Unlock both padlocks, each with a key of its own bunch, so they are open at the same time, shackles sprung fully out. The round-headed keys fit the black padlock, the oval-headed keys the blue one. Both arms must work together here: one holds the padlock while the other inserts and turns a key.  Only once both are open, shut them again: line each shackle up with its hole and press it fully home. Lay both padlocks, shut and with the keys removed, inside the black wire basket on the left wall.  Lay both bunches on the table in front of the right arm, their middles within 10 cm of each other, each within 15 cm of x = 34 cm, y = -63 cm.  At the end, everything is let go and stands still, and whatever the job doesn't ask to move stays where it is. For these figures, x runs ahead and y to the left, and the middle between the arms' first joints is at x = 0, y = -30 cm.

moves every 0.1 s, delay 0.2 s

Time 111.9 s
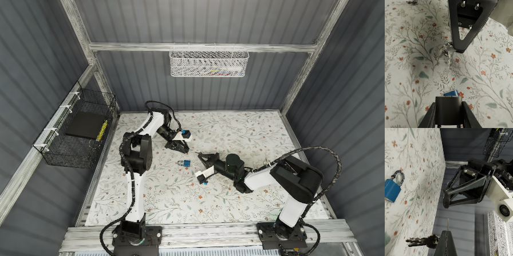C549 R513689369423518561485402511001 L493695376570566471465495406032

R539518539467521502499 L444524496506488503500
R543522543462526503500 L442527497508487504500
R548525540458529504500 L445531498508488505500
R553527531457531505500 L456535500508491505500
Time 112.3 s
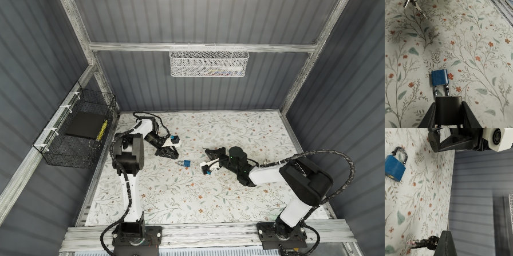C549 R524692380435533568492407537001 L477704373572566479479492403032

R557527524457533506500 L466537500507494505500
R561526515457535506500 L479533501507498504500
R563523508458536506500 L487531502506500503500
R564520499460538507500 L494526502504501502500
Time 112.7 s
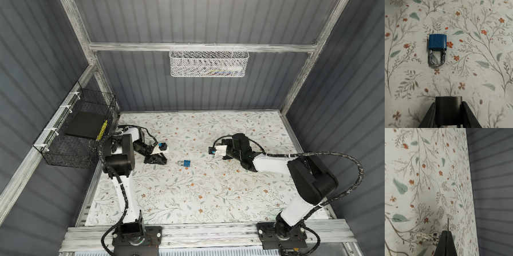C549 R544698393459560568519432571001 L465715372571569490490496401032

R565519492461539507500 L497524499
R566517482462541506500 L498520497
R565514477463542506500 L498515496
R563512469464542505500 L498511496
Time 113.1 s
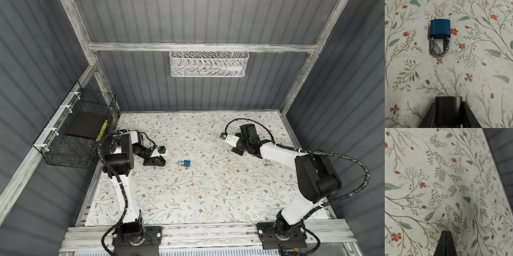C549 R564701395480579557553460575001 L464719373571570493490500401032

R562511463464542505500 L498510495
R555515458466539504500 L498509494
R548518456469535503500 L499509493497501501500
R534526457474527502500 L499509493497501501500
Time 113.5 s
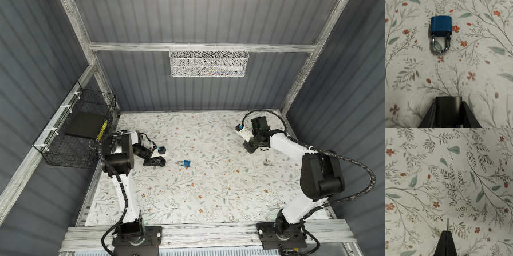C549 R584700389495592539583482553001 L464720374571570493490501401032

R524530460478520502500 L499508494
R513531467484512501500 L499505496
R507536468487507500500 L499503497
R503533472490503500500 L499503497
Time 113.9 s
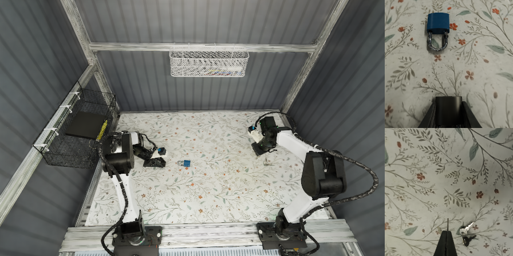C549 R591705382499596527592490538001 L464721373571570492489499401032

R502526480493502500500 L499503497
R501517488496501500500 L499503497
R501512491 L499503497
R501510492 L499503498
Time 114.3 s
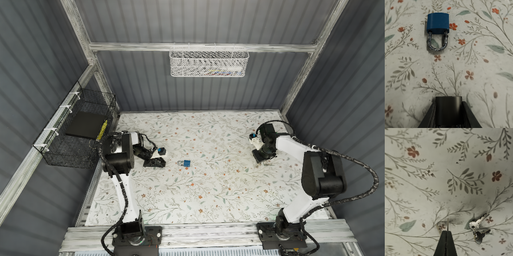C549 R592712376500598521593492535001 L464721373571570492489500401032

R500508492497500500500 L499503498
R500507492497499500500 L499503498
R500507491496499500500 L499503498
R501506491496499500500 L499503498
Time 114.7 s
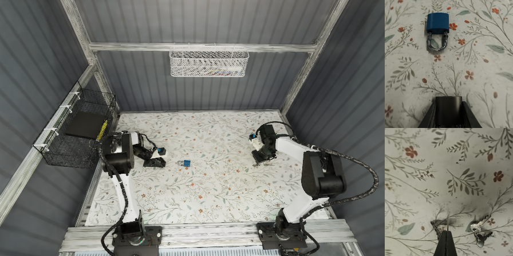C549 R592713376500598522593492535001 L464721373571570492489500401032

R500505492496499500500 L499503498
R500504493496499500500 L499503498
R500504493497499500500 L499503498
R500503495 L499503498
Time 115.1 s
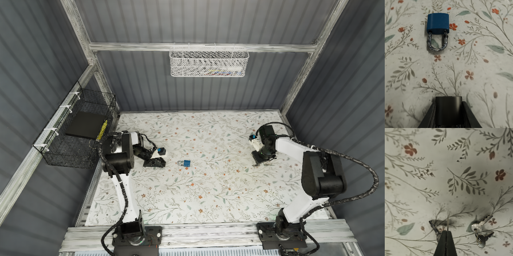C549 R592714375500598521593492535001 L464721373571570492489500401032

R500503496 L499503498
L499503498
L499503498
L499503498
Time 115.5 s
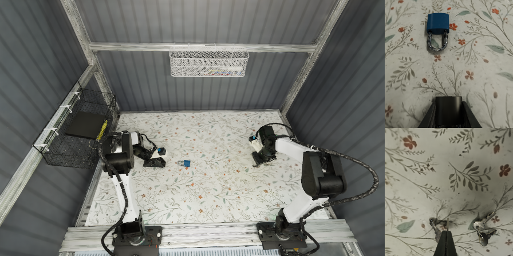C549 R592714374500598519593493535001 L464721373571570492489500401032

R500501500499500500539 L499503498499500501535
R500501500499500500539 L499503498499500501535
R499500500500500500526 L499503501500500502521
L499504505502500502500
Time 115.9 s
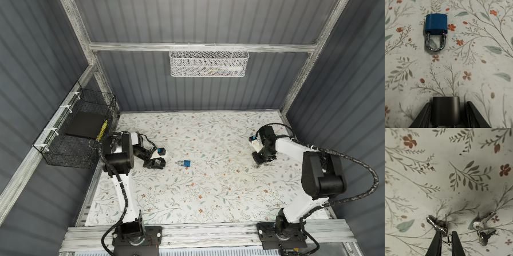C549 R592714373500598519593493535038 L464721371572569490489497401066

L499504505502500502500
L499504506503500502500
L499504506503500502500
L499500506503500503500
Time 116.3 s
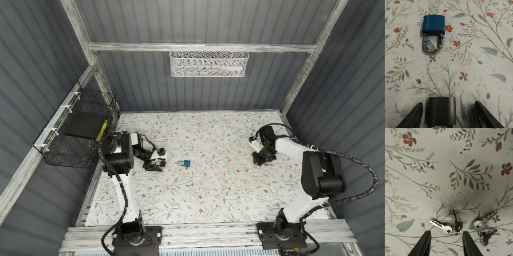C549 R592714373500598519593493536039 L464721371572569490489497401067

L499497506502500503500
L499488506502500502506
L499479506503500502506
R500497501 L499469507503496503509
R500495501 L499460509503493503506
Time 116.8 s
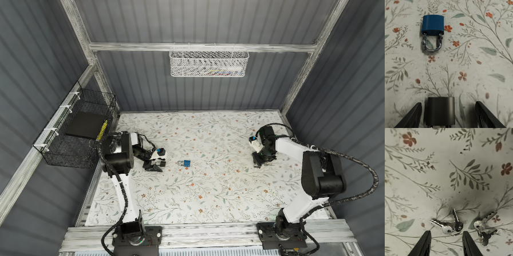C549 R592714373500598519593493536039 L464721370572569489489495401072

R500488500 L499456510503483503500
R500480499 L500456510503475503500
R500468497 L500465510502463503500
R500456496 L498472516502455504500
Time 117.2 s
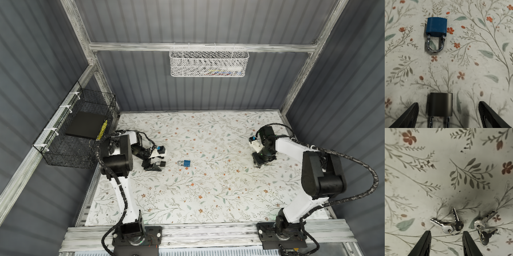C549 R592714372501599517593493536039 L463715369569572495500492400077

R500451494 L496478522503449504500
R501454490 L495478529505446505500
R501465488 L494477533506444505500
R501473488 L494475535507443505500
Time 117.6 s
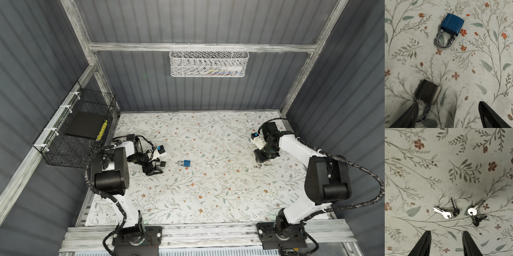C549 R592702372500598520593493535039 L462714365559579517544487411077

R501482491 L492474536508442505500
R500486496 L491473535509442505500
R500489499 L490476533510447504500
R500489501 L490477531511451504500
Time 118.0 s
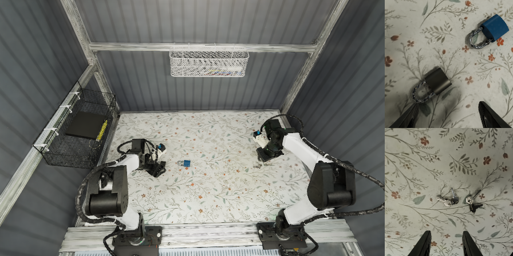C549 R593699369501599517593493536039 L461715366534587537582492444077

R500488503 L490481528512461502500
R500488503 L493482527513469501500
R500489503 L496482525514479499500
R500493501 L500483524514487498500
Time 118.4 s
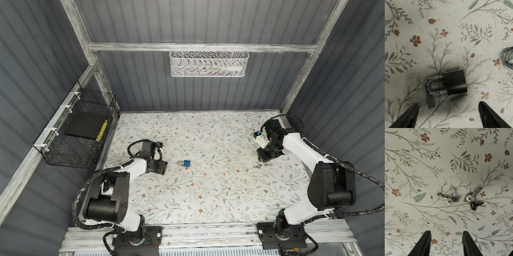C549 R593697368500598517593493536039 L458717368509589544598500479077

R500498500 L503482523513493497500
L505479523513496497500
L507477523513498496500
L508476522512499496500
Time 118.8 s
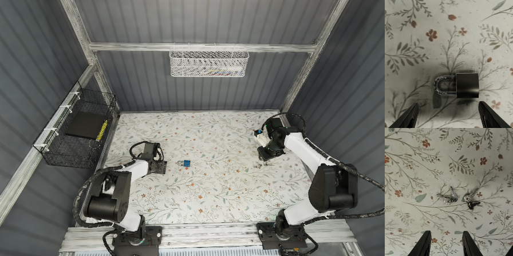C549 R593695369500598519593493535039 L457718368504589546599502489077

L508477521512500497500
L508477521512500497500
L507478520511500497500
L506480517510500497500
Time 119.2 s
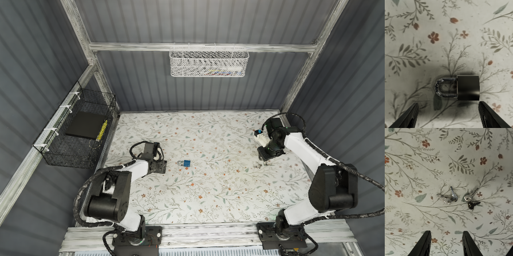C549 R593695369500598519593493535039 L457718370504588548599501490077

L504483513508500498500
L503487510505500499500
L502492506
L501497503
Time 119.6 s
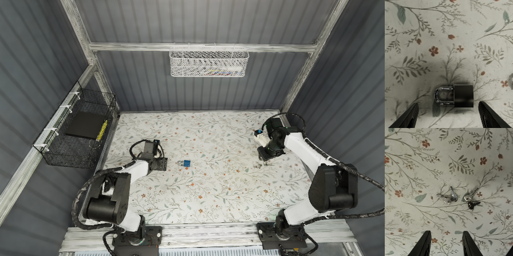C549 R593695369500598519593493535039 L458714373505584555600500490077

hold
L500502498
L500502498
L500502498
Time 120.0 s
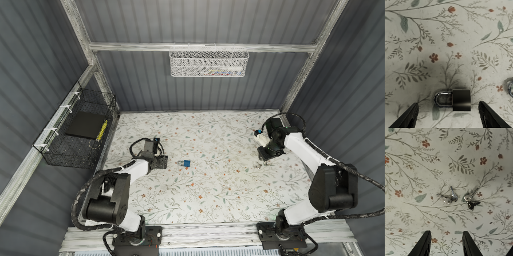C549 R593695369500598519593493535039 L459713374506583555599500490077

L499502498
L499502498
L499502498
L499502498
L499501498
L499501498
L499502498
L499501499
L500503499
L501506500500501500500
L502510501
L504515501
L504521501
L505526499499502500500
L503524499
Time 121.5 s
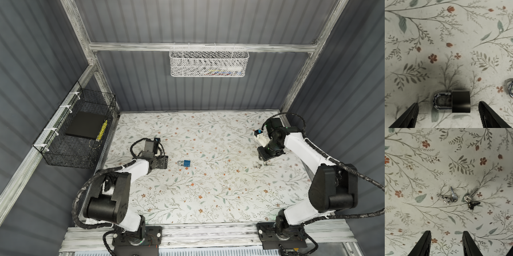C549 R593695369500598519593493535039 L459714375506583556599500489077

L502520500
L502514501
L502512500
L502510499
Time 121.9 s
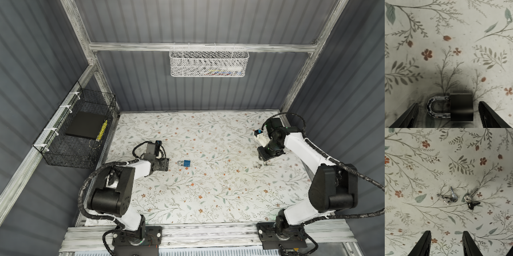C549 R593695369500598520593493535039 L460719375506584555599500489077

L501509498
L501509497
L501509496
L501508496499501500487
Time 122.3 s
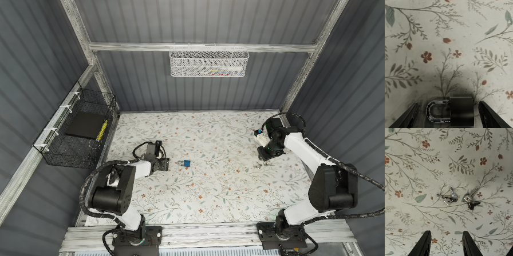C549 R593696369500598519593493535039 L460720376506583556599500489077

L501504498500501500487
L501502500500501500492
L500502499
L500502499
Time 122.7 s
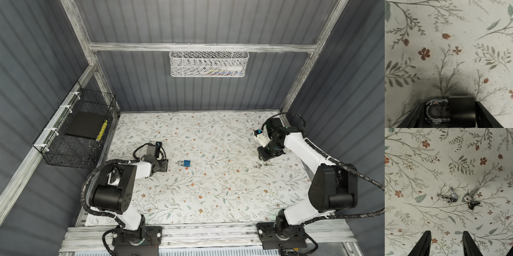C549 R593696369500598519593493535039 L460721375506583556599500489065

L500502498
L500502498499500500488
L499502498499500500488
L499502498499500500493
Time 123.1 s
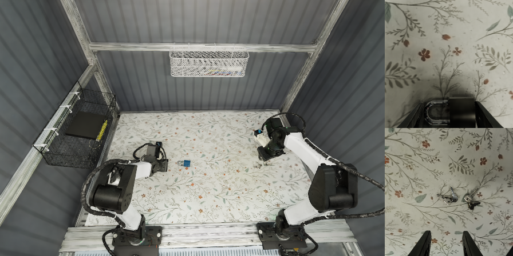C549 R593696369500598519593493535039 L460721375507583556599500489060

L499502498
L499502498
L499502498
L499502498499500500460
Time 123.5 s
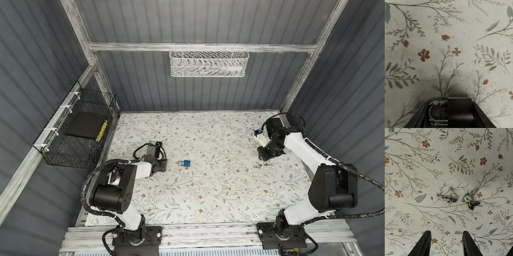C549 R593696369500598519593493535039 L460721375507583556599500488054

L499502498499500500460
L500502498499500500460
L500501498499500500460
L500502498499500500460
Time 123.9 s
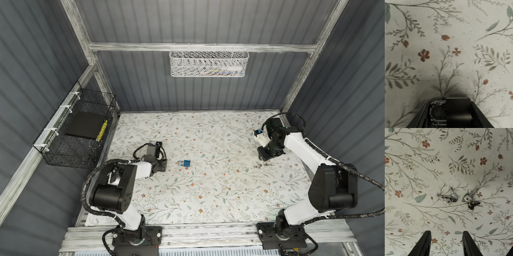C549 R593696369500598519593493535039 L460721375507583556599500488051

L500501498
L500501498
L500501498
L499502498
L500501498
L500501498
L500501498
L499501498
L500501498
L500501498
L500501498
L499501498
L500501498
L500501498
L500501498
L499501498
L499501498
L500501498
L500501498
L500501498
L499501498
L500495498
L500489499
L498472499500499500490
L497455502502498500490
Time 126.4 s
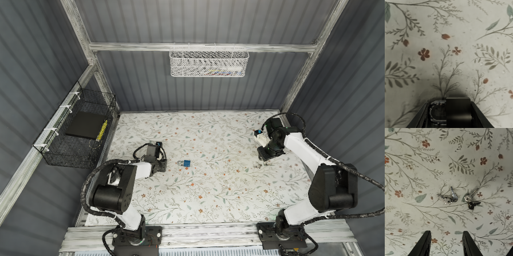C549 R593696369500598519593493535039 L460721373506584553599500488051

L493429508506496500490
L491406518511493500490
L486392520515490499490
L479390515514487500490
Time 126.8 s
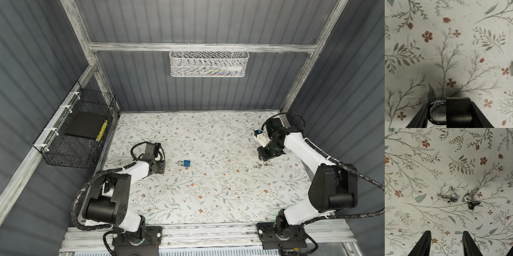C549 R593696369500598519593493535039 L459711369505587549599500489051

L474393507512485501490
L473394503511484501490
L471394502512484501490
L470393501512484501490
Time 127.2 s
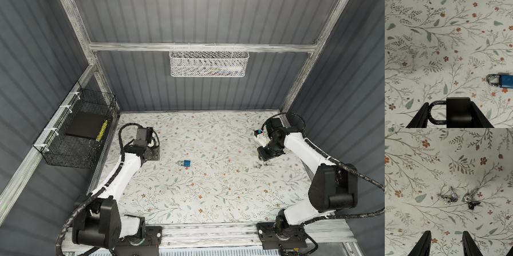C549 R593696369500598519593493535039 L453681371499583556600501501051

L466395501512485501490
L463398502511486501490
L457409506509489501490
L454418507507492501490
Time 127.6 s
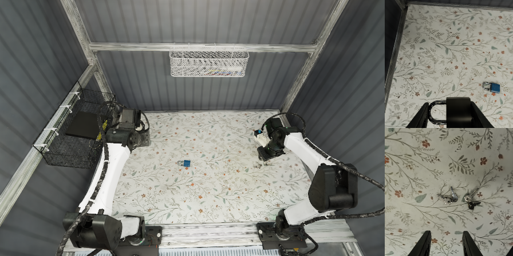C549 R593696369500598519593493535039 L442648371489579561599500517051

L456429508507497502490
L462435508507501502490
L475449507506504502490
L483459507507505501490
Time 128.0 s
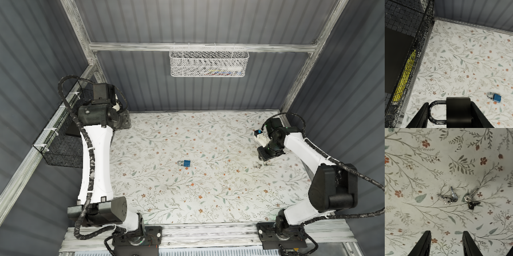C549 R593696369500598519593493535039 L428631372483578560596501527051

L494472505507506501490
L499478504508505502490
L501478506509504503490
L500476509511503503490
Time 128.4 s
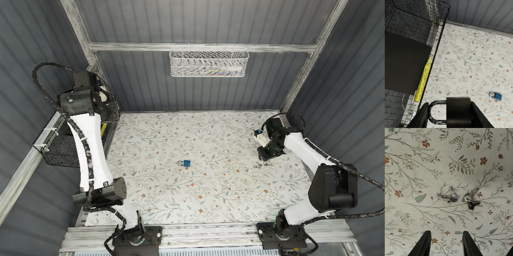C549 R593696369500598519593493535039 L423627372486581557597500525051

L499474511512502503490
L498474513513502504490
L498476512512501503490
L497483511510501503490
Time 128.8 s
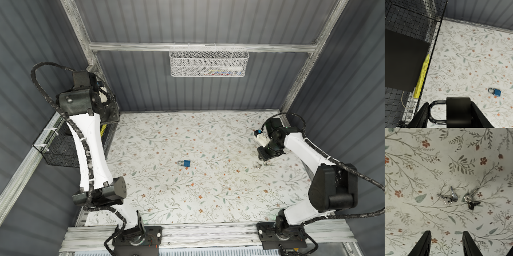C549 R593696369500598519593493535039 L424625372486580559597500523051

L498485510508500502490
L498489507506500502490
L499492504504500501490
L499497502
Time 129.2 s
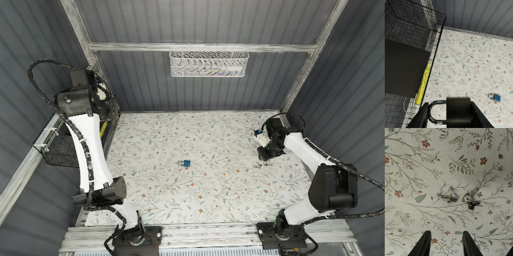C549 R593696369500598519593493535039 L424622374485576564597500522051

hold
hold
hold
hold
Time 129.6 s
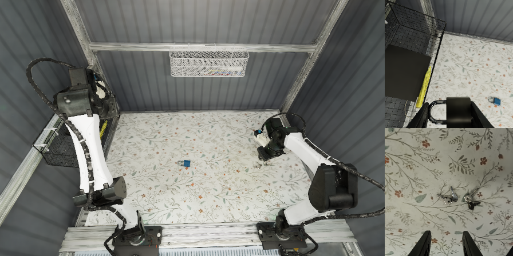C549 R593696369500598519593493535039 L423621375485574565597500522051

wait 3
L494502503500500502490
L488503507500501503490
L475507517500502507490
L464511526499504510490
L453519537498506512490
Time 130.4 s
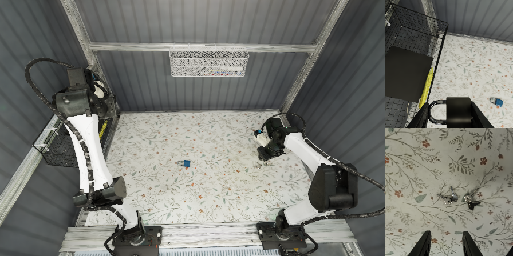C549 R593696369500598519593493535039 L420620375483573566597502522051

L446525544497508514490
L448527542498509513490
L454527537498510512490
L464529529497508509490
